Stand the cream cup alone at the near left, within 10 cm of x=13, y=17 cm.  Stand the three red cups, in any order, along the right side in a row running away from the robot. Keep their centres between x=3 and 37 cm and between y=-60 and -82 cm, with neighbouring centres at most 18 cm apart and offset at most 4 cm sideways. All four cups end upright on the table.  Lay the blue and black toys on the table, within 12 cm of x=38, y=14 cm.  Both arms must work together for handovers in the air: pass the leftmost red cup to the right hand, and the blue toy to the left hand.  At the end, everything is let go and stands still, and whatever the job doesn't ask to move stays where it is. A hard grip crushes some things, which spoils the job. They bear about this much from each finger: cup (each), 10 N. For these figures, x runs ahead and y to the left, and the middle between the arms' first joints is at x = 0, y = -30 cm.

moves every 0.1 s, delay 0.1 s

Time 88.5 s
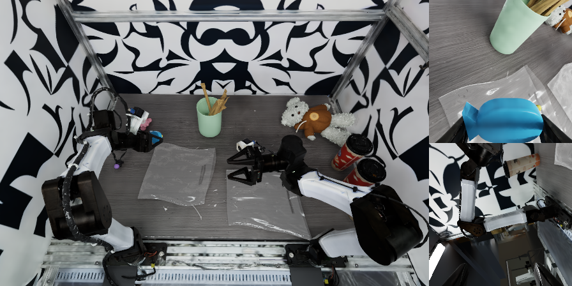C558 R509654325401501485505596473065 L443678369564562546576459450065

L474526500481492507490
L471528499479491508490
L469531497476490510490
L476526496480492507490
L473527495479491508490
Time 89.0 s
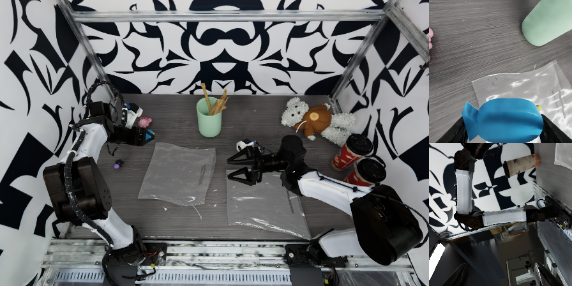C558 R509654325401501485505596473065 L430683376547578542587466465065

L470529492476489509490
L463530497474488511490
L460532496472486512490
L459534492471485513490
L460534489470485513490
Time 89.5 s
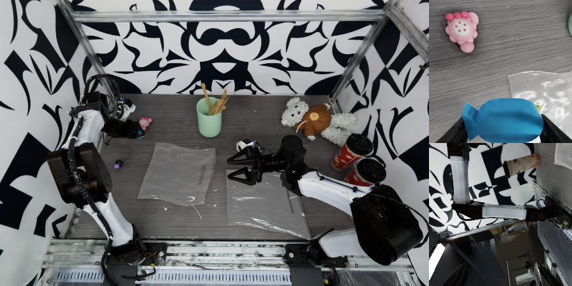C558 R509654325401501485505596473065 L417688382528590532595477480065

L459534488470485513490
L459534487470485513490
L461538484471485512490
L467540481473486510490
L478535477477489506490
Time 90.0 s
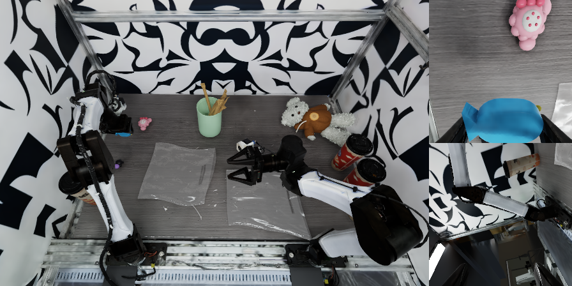C558 R509654325401501485505596473065 L401696389505599516600495498065

L487534476481492503490
L494532477485494501490
L497532480487495500490
L498533481488496499490
L500535481488496498490
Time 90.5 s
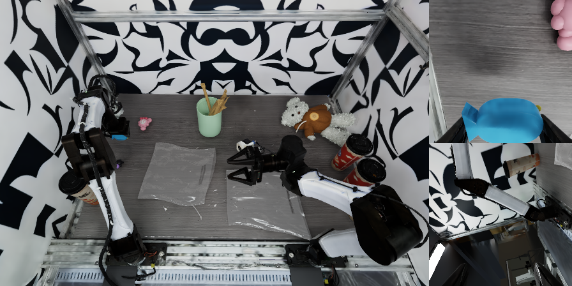C558 R509654325401501485505596473065 L397701387499600509600501503065

L501533480488496497490
L502531481489496497490
L502530481489497497490
L503531480489497497490
L503533480489497497490
